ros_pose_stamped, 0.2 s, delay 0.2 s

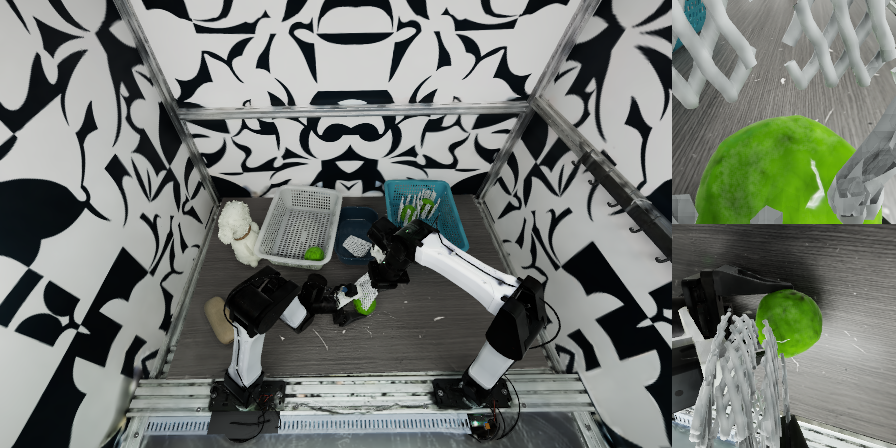R 239 -57 165, -5 24 -97, 12 -96 -24, 2. L 246 -16 28, 12 -93 -34, -99 -13 0, 67. Camera -127 63 907, 63 0 -78, -1 -100 0
right_pose: {position: {x: 0.2389, y: -0.0570, z: 0.1649}, orientation: {x: -0.990, y: -0.064, z: 0.018, w: 0.122}}
right_gripper: {position: 0.0015}
left_pose: {position: {x: 0.2462, y: -0.0163, z: 0.0278}, orientation: {x: 0.616, y: -0.539, z: 0.432, w: 0.378}}
left_gripper: {position: 0.0665}

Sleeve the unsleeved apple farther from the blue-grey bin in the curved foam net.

right_pose: {position: {x: 0.2410, y: -0.0584, z: 0.1670}, orientation: {x: -0.990, y: -0.067, z: 0.010, w: 0.120}}
right_gripper: {position: 0.0000}
left_pose: {position: {x: 0.2450, y: -0.0159, z: 0.0244}, orientation: {x: 0.619, y: -0.539, z: 0.427, w: 0.380}}
left_gripper: {position: 0.0591}
